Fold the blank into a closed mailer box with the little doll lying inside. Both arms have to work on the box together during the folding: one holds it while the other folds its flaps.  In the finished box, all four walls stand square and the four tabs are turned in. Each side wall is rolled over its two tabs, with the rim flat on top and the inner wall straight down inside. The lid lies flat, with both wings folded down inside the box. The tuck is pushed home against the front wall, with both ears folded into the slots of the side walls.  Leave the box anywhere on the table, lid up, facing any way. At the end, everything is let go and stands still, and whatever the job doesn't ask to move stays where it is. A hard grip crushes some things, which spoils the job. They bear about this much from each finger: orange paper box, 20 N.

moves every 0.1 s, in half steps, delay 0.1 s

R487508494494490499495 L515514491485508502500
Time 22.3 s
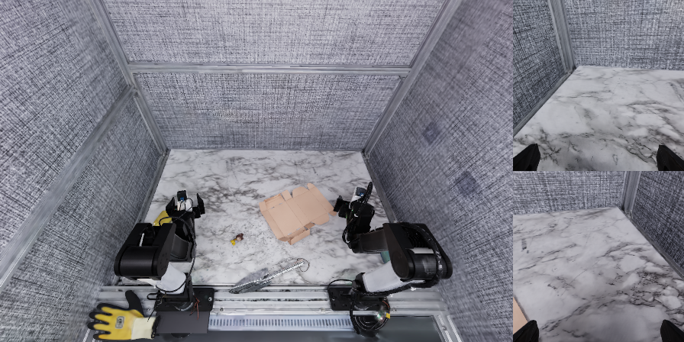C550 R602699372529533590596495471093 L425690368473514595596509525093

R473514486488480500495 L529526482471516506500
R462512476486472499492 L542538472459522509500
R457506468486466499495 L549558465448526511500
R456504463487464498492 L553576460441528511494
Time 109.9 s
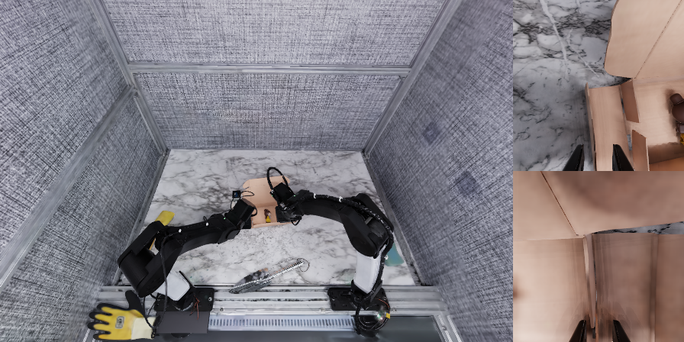C550 R531720360498596529599499511020 L483708355510577563599488499023

R500444496
R497432502504498502500
R494426506507498503500
R497432502508498502500
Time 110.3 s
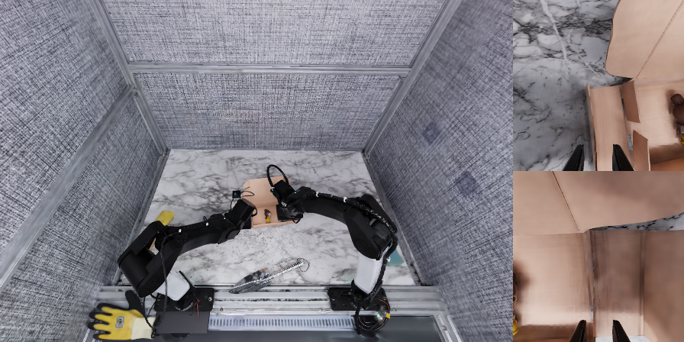C550 R532714359499596528599498511020 L483708355510577562599488499023

R497436499508498502500
R493440507518498510500
R484440519529498520500
R493452516534500524500
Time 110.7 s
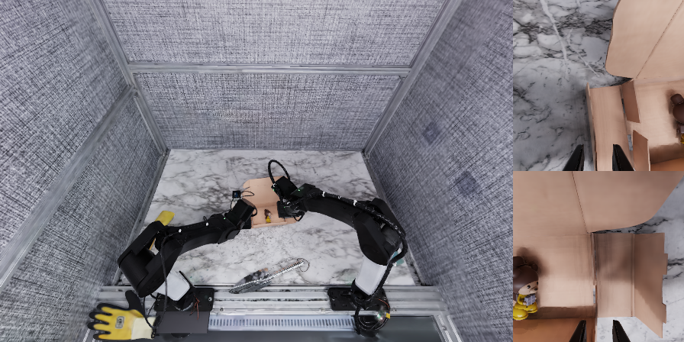C550 R531706359496594533599500511020 L483708355510577562599488499023

R502468508535500526500
R509476504535502526500
R507474507536502527500
R505472511535502530500
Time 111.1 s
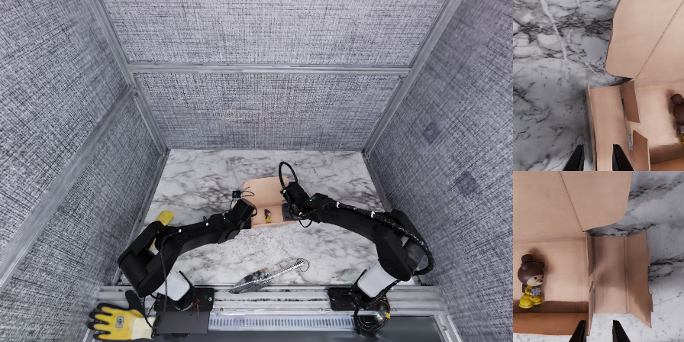C550 R534704357488589545599508512020 L483708355510577562599488499023

R504472514534500533500
R504480514526500535500
R507486515519496538500
R506490517515496540500
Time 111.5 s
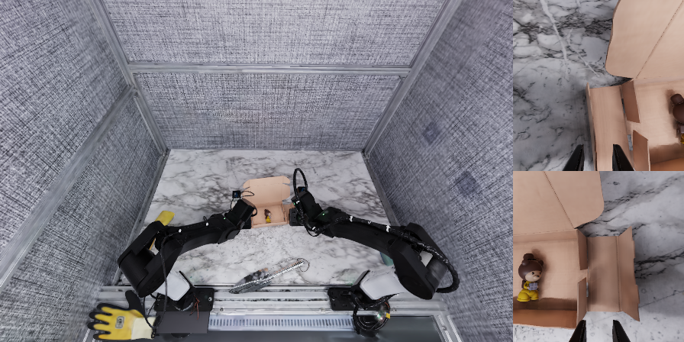C550 R538704355479581555598517512020 L483708355510577562599488499023

R506492517513494541500
R505492516513492541500
R502488518514492538500
R494482518514490534500
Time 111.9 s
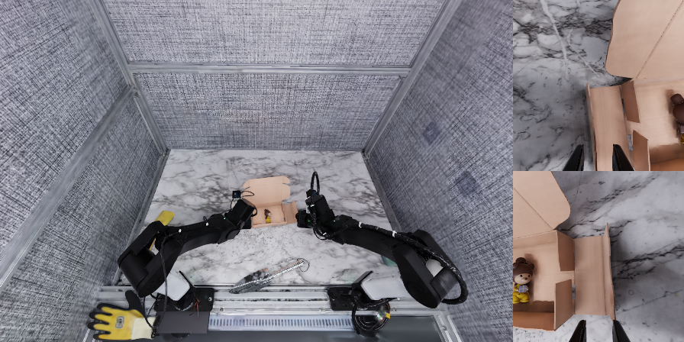C550 R544708355469576557595531509020 L483708355510577562599488499024

R488480515512490523500
R487480513510492517500
R492484510509494511500
R500490507505498509500
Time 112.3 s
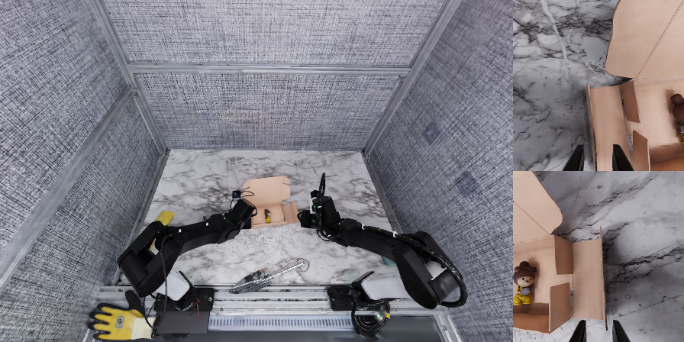C550 R546708356463573558592539510020 L483708355510577562599488499024

R505494504504498507500
R505494504504498507500
R500494504506498506500
R497488507506496506500
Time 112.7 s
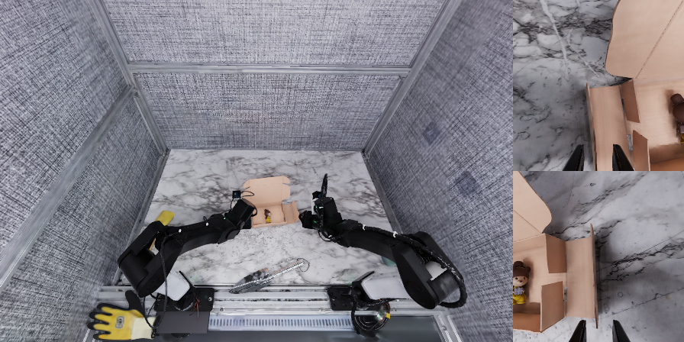C550 R548710356464573558592539508020 L483708355510577562599488499024

R494486509508496505500
R491484508507496507500
R491484508507496507500
R491484508507496507500
R493486507506496506500
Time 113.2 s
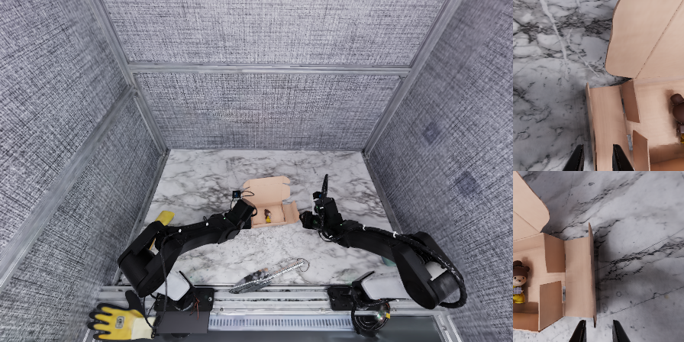C550 R548709356463573558591540509020 L483708355510577562599488499024

R496492505504498502500
R497496502
hold
hold
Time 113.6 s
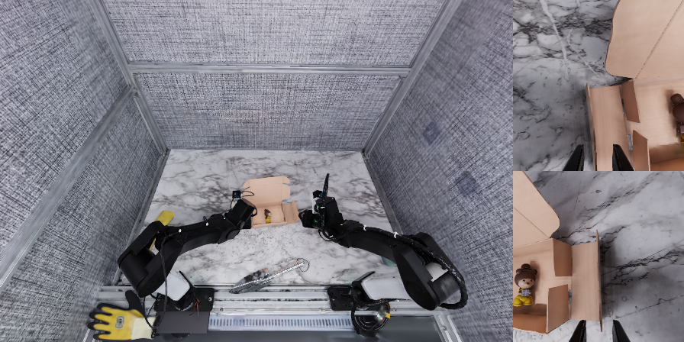C550 R547708357461571559591541511020 L483708355510577562599488499024

hold
R498500501501498502500 L488502491499488506500
R497498502500498504500 L476504480498476513500
R498500501501498506500 L475502466499470517500
R500502500500500507500 L477500458501468521500
R495506515501500506500 L497504480505480511500
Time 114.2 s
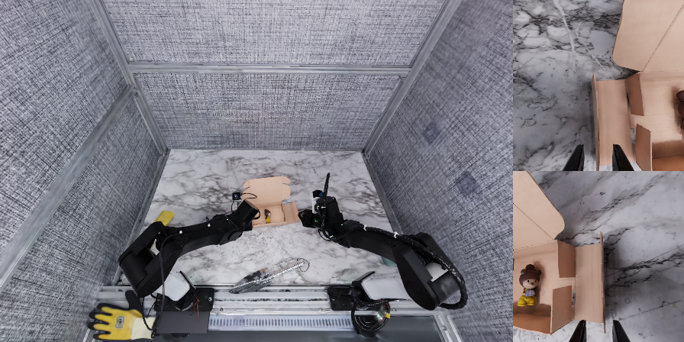C550 R546708357459569559590543512020 L483708352503578562599492506024

R489506528506502506500 L510508505508490505500
R490508530506502506500 L510512517507494503500
R487516532 L506524525505496504500
R484516531 L498526532505496504500
